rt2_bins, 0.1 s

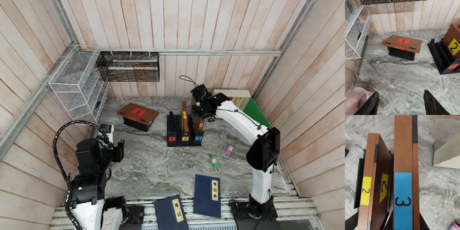R 443 -82 195, 49 3 -87, 6 -100 0, 22. L 232 308 284, 87 -7 -49, -10 -99 -3, 61. Camera -106 90 878, 62 -3 -78, -4 -100 1

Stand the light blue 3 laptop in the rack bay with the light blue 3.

0 128 128 128 128 128 128 255 128 128 128 128 127 128 90
